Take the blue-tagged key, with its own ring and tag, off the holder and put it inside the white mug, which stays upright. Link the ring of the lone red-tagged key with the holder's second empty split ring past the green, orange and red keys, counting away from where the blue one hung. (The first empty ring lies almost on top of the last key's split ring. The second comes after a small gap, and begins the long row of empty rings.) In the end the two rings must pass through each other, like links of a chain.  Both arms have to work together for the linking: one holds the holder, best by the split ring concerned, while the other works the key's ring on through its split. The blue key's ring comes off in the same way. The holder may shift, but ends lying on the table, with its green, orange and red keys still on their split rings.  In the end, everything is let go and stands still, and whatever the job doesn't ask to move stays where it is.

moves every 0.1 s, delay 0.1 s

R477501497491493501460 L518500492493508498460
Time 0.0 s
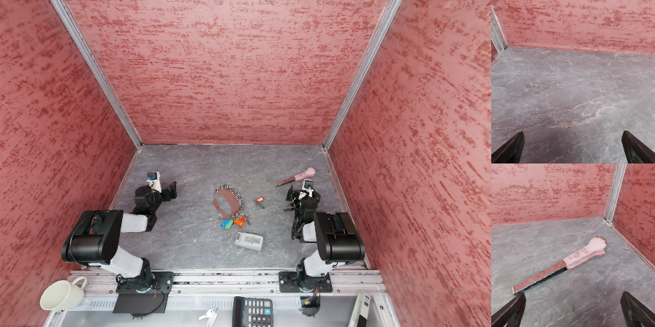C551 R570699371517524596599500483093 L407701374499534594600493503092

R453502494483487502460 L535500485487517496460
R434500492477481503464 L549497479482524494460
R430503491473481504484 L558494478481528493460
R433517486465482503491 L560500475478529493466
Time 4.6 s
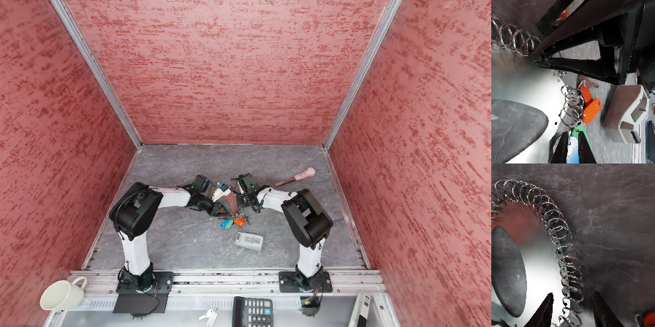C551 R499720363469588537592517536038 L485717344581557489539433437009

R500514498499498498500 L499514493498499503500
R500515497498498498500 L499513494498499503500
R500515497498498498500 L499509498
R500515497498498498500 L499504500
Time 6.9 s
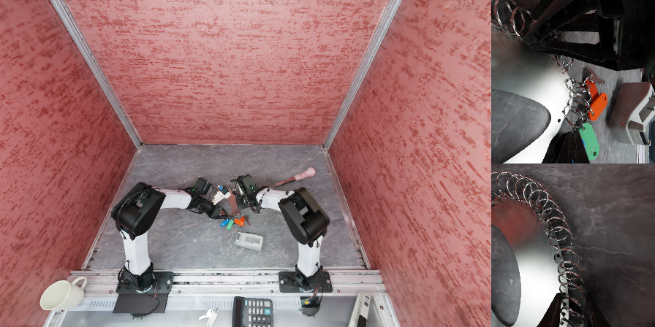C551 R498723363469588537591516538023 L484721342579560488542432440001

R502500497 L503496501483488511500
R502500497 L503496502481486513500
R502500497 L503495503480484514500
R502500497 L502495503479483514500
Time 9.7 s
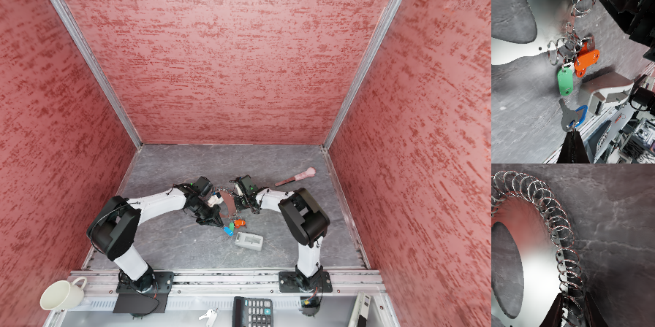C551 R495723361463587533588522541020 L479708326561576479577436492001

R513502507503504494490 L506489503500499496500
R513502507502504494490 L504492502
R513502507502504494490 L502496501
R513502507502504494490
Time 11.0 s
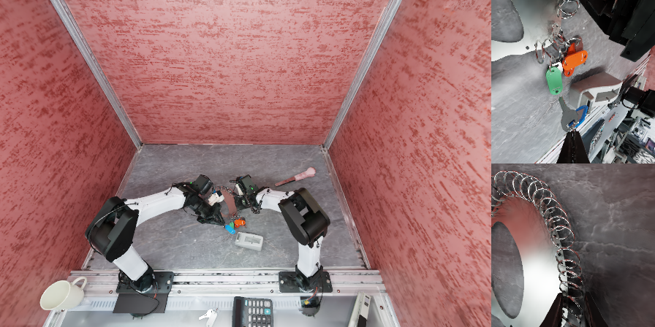C551 R495722361464587533589521541020 L481705327564574479574433493001

R511502505502503494490
R511502505502503494490
R511502505502503494490
R511502505502503494490
R511502505502503494490
R511502505502504494490
R511502505502504494490
R511502505502503494490
R511502505502503494490
R511502505502503494490
R511502505502503494490
R511502505502503494490
R511502505502503494490
R511502505502504494490
R511502505502503494490
R511502505502503494490
R511502505502503494490
R511502505502503494490
R511502505502503494490
R511502505502503494490
R511502505502503494490
R511502505502503494490
R511502505502503494490
R511502505502503494490 L486480500
R511502505502503494490 L473460500
R509502505501499495490 L459454500506504507500
R506501505501494495490 L453455500512508512500
R503501506501490496490 L447473494515513520500
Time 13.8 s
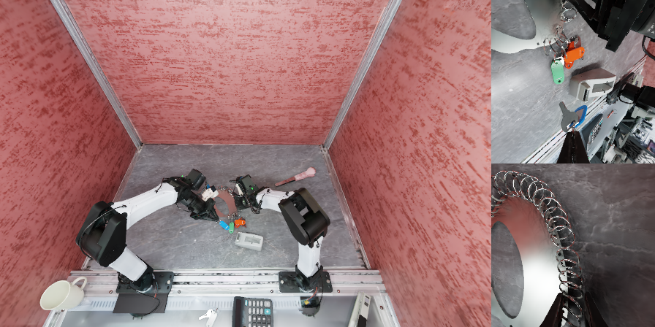C551 R496722362464587534589521541020 L472693329562576484575436487001

R499501505501487496490 L441489491516515527500
R495501503500484497490 L436496492517515530500
R492501502500482498490 L435495496519516531500
R491501500499481499490 L434491499521516531500
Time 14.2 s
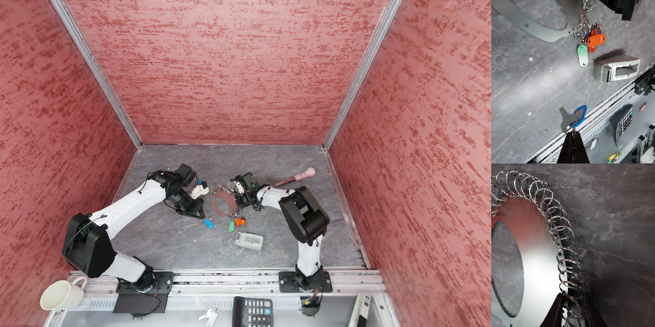C551 R496722363462587531585520548020 L459690327544589489584455470001

R490501498499480499490 L434490501522516531500
R489501497499479499490 L430489501520514530500
R488501496499479500490 L426491500519512529500
R487501496499479500490 L420494495512504524500
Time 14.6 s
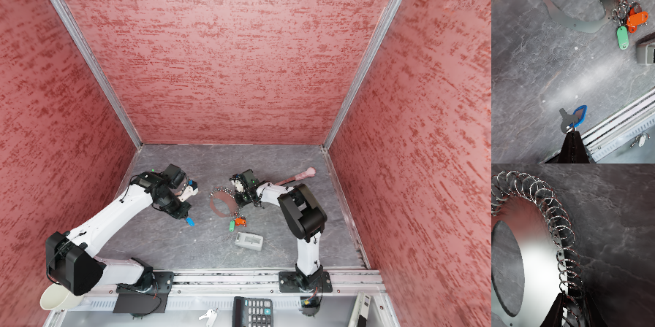C551 R494722364457587525577521560019 L442686326520598506586485450001

R487500496499479500490 L417496491505498519500
R489500496499483500490 L414495489501493515500
R492500496499488500490 L416496486499493512500
R495500495499492500490 L418496482498494510500
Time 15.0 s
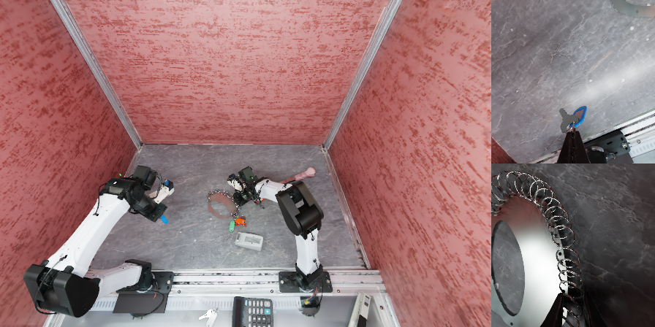C551 R491722364454587518568522570019 L417683325505599516590502457001

R496500497500494500490 L421496480498495509500
R496500498500495500490 L426496475497496508500
R496500498500496500490 L431495471497497507500
R496500499500497500490 L437494463496497507500
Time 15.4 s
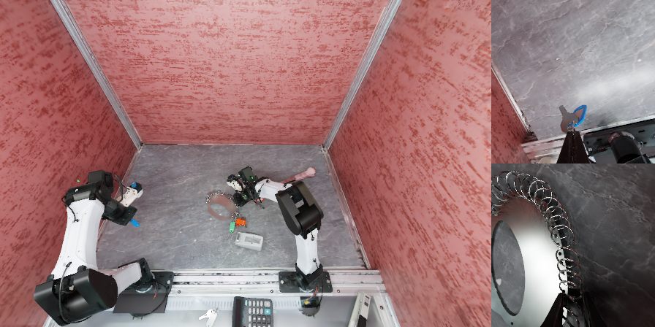C551 R491722364453587515565522573019 L388682317495599516596509473001

R497500499 L441493457495497507500
L444492451495497507500
L446492447494496506500
L446492445494496506500
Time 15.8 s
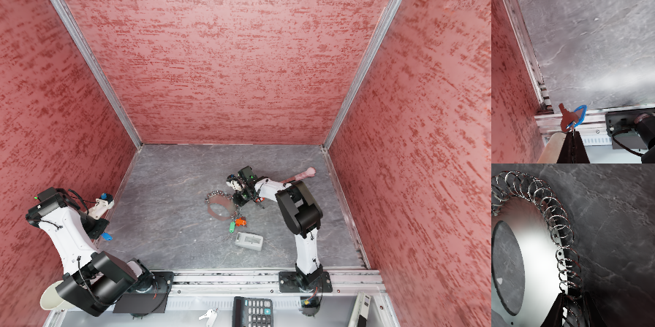C551 R491722363453587515564522574019 L371681304488599512598514484001

L446493445493496505500
L451493443493495504500
L455493442493494504500
L473492435492489500500
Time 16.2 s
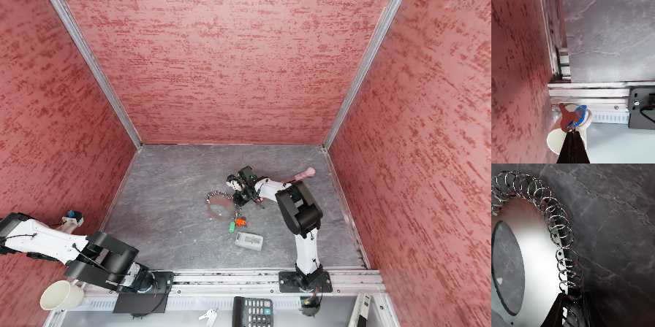C551 R491722363453587515564522574019 L356680285484599506599516496001

L489491429490483495500
L499493450492488495500
L504496473494494495500
L502499491497499497500
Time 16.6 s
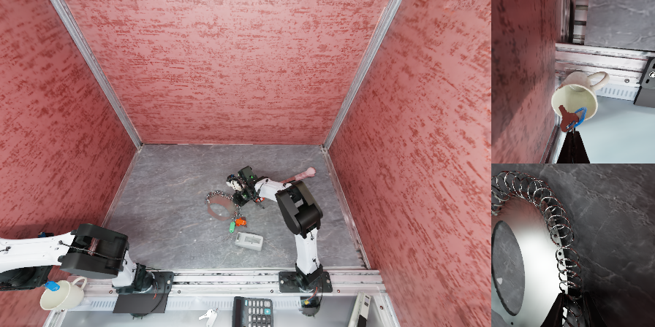C551 R491722363453587515564522574019 L351678266485599498598515511001

L502499495497500497500
L501499496498500497500
L501499496498499498500
L501499497
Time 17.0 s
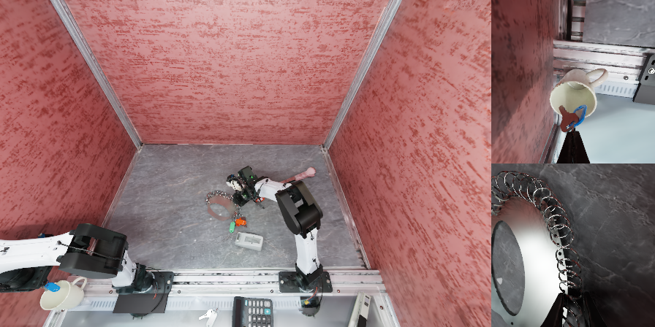C551 R491722363453587515564522574019 L352678266487599497599513510001

L499500498
L499500498
L498500499
L498500500
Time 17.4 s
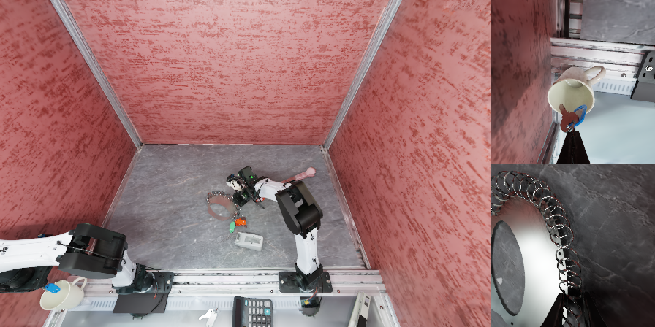C551 R491722363453587515564522574019 L352677265488599496599512510001

L498500500
L497500500
L497500500
L497500500
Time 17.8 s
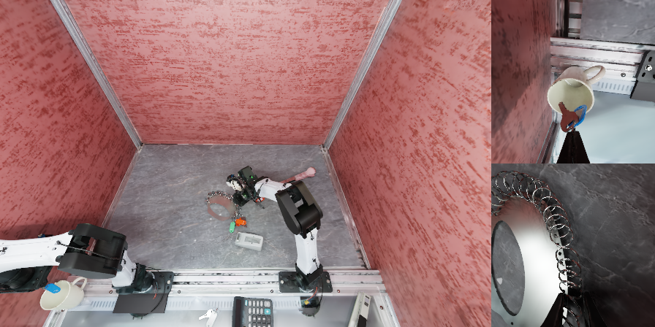C551 R491722363453587515564522574019 L352677265489599496599512510001

L497500500
L497500500
L497500500
L497500500
L497500500
L497500500
L497500500
L497500500
L497500500
L497500500
L498500500
L498500500
L498500500
L498500500
L498500499
L498500499
L498500500
L498500500
L498500500
L498500500
L498500500
L498500500
L498500500
L498500500
L498500499
L498500499
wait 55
R500500500500500500524 L499510499500501499500
R500500500500500500524 L498521498
R500500500500500500520 L498530497500502498500
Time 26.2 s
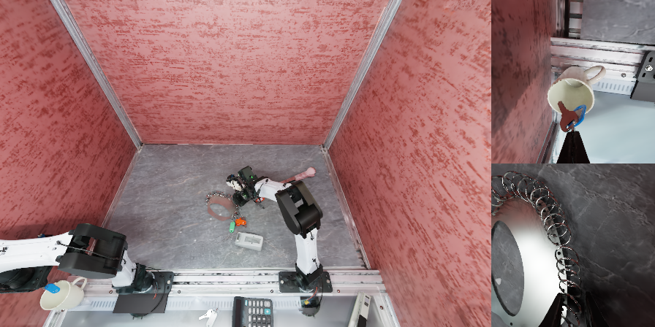C551 R491722364454587516564521574030 L351678265487599495599514510001

R497498498 L503536497501501495500
R503488496 L509542496501501490500
R509477494 L514548496502501486500
R517467492500499502500 L518551498502501483500
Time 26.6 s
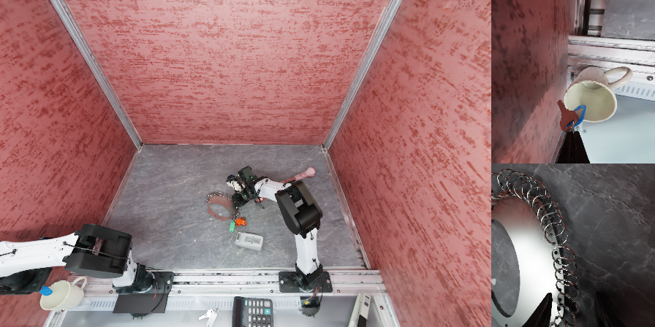C551 R492722364455588516564520574041 L347680264475597494596525508001

R500500500500500500500 L500500500500500500500
R500500500500500500500 L500500500
R497507499 L503504500500500497500
R498499499 L505504501501500497500
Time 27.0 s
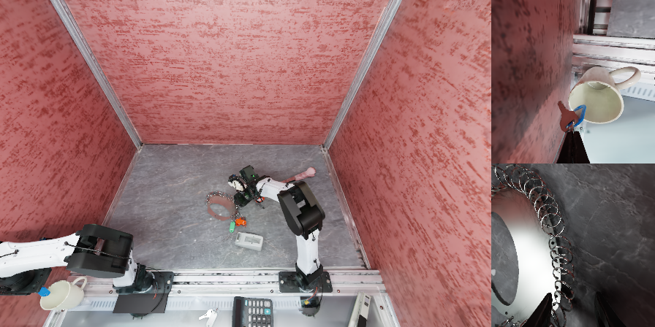C551 R494722363457589515565519574041 L345681263473596493596528507001

R497494501 L506502501
R497494500 L507502501
R497494500 L508502501
R497494500 L508503502
R497494500 L509504502501499497500
R497494500 L510504502501499497500
R497494500 L511504502501499496500
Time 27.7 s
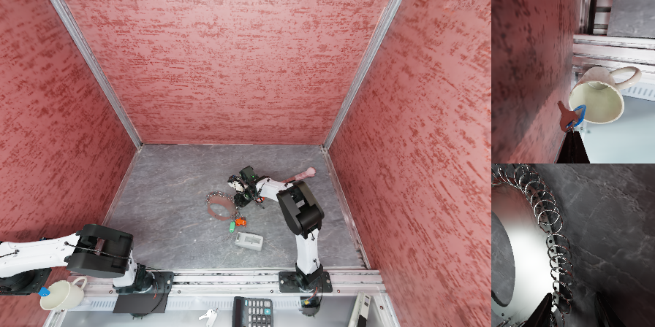C551 R494722363457589515565519574041 L345681263472596493596528507001

R497494500 L513504502501500496500
R497494500 L514504503501500496500
R497494501 L515504503501500496500
R498495501 L516503503501499496500
